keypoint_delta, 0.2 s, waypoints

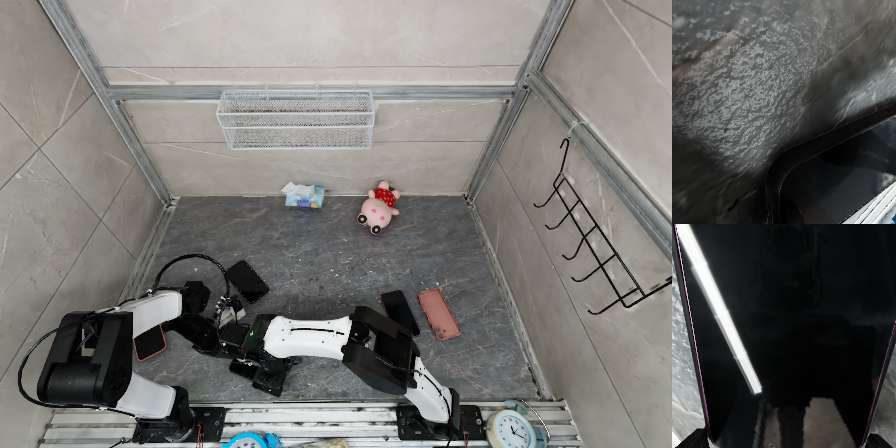R -138 863 224, 2 100 -1, 32 1 95, 72. L -271 872 272, 53 82 -21, 78 -57 -27, 9. Camera 888, 0 77 64, 100 0 0

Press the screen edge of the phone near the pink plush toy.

R501516500511500502508499493 L500520494485511503499499499
